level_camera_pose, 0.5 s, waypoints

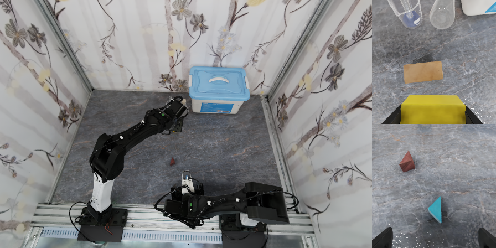R 22 905 249, -8 65 76, 99 0 11, 93. L -45 845 540, 11 87 49, 99 -3 -16, 59. Camera 974, 2 84 54, 100 -2 0
R505726312492565576599500511093 L489711385511587549599497484059

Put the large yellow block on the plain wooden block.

R505726312493565575599499510094 L487710386502587549600500495048
